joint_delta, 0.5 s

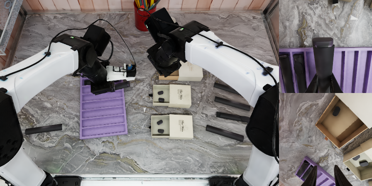R joints 34 116 97 -50 2 85, 394 -46 107, 30 17 -94, -73 -59 -34, 31. L joints -23 107 78 -53 15 59, 326 115 72, 2 -28 -96, -99 -11 1, 20. Camera 29 8 693, 40 1 -92, 0 -100 -1

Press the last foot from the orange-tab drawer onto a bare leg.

R497653710342608687501 L511567570433404523480
